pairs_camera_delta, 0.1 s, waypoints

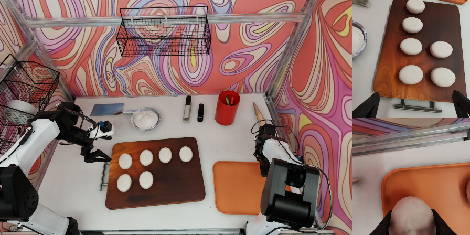R 393 217 844, 46 55 69, -12 81 -57, 53. L -267 119 797, 66 42 62, 17 72 -67, 98. Camera 854, -4 -63 -78

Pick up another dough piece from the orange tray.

R: position x=-51 y=-24 z=-30 rotation rx=+11.0 ry=-12.2 rz=-0.5 grip=-41 | L: position x=+0 y=+0 z=+0 rotation rx=-0.2 ry=-0.2 rz=+0.0 grip=+1
